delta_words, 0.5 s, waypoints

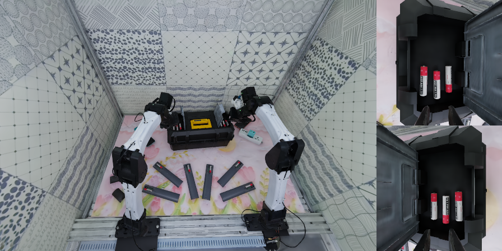R 253 650 613, -38 85 37, 92 37 10, 18. L -69 653 572, 26 86 44, 93 -34 12, 19. Camera 877, 1 76 65, 100 -2 0

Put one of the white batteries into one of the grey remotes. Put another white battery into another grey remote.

R left 15 down 56 away 24 tipnear 3 ccw 1 tipright 2 close 1 L right 13 down 53 away 22 tipnear 3 tipleft 5 close 1
